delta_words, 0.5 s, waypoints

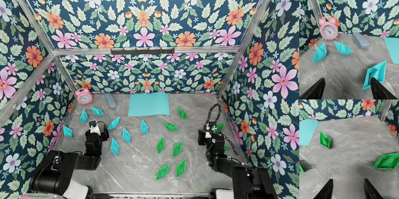R 298 815 433, 2 46 89, 99 9 -7, 48. L -336 796 462, -22 27 94, 98 3 21, 74. Camera 910, -2 76 65, 100 3 0

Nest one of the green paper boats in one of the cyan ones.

R left 69 up 19 near 81 tipnear 32 cw 3 tipright 4 close 7 L right 88 down 6 near 86 tipnear 1 ccw 24 tipleft 2 close 1
